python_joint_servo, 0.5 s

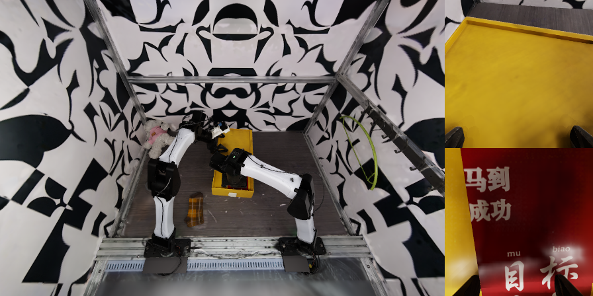R joints 59 116 113 -86 13 63, 239 4 173, 19 -9 -98, -10 -99 8, 61. L joints -16 119 114 -53 49 52, 440 49 235, 13 -81 -57, -99 -14 -2, 90. Camera -127 76 894, 63 -2 -78, -1 -100 2
right.servo_j([1.025, 2.020, 1.976, -1.502, 0.222, 1.093])
right.gripper.move(0.061)
left.servo_j([-0.272, 2.069, 1.982, -0.922, 0.851, 0.902])
left.gripper.move(0.090)

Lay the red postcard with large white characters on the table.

right.servo_j([1.002, 1.900, 1.974, -1.609, 0.297, 1.073])
right.gripper.move(0.060)
left.servo_j([-0.272, 2.088, 1.977, -0.923, 0.827, 0.894])
